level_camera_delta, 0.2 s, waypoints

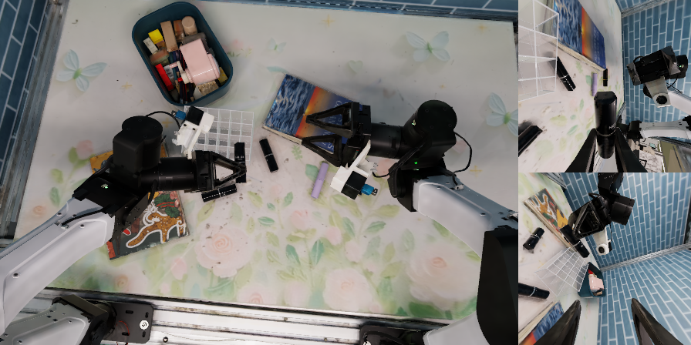R 90 574 207, -99 3 15, 2 -95 32, 57. L -41 621 148, 90 40 15, 42 -90 -11, 20. Camera 750, 0 97 23, 100 0 0

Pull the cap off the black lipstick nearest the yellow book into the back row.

R481499500521493500501 L521462505500491468494
